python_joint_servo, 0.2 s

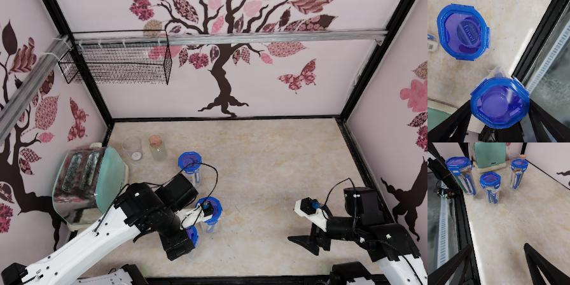R joints 7 34 37 -58 -45 -46, 139 -168 188, 32 75 -58, 92 -39 0, 83. L joints -49 64 66 -82 5 17, 113 155 194, 6 -18 -98, -91 -40 2, 86. Camera -125 51 882, 64 1 -77, -1 -100 -2
right.servo_j([0.117, 0.600, 0.648, -1.015, -0.788, -0.798])
right.gripper.move(0.083)
left.servo_j([-0.850, 1.111, 1.149, -1.430, 0.081, 0.290])
left.gripper.move(0.086)

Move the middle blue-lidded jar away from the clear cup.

right.gripper.move(0.082)
left.servo_j([-1.086, 1.198, 1.200, -1.354, 0.023, 0.038])
left.gripper.move(0.076)
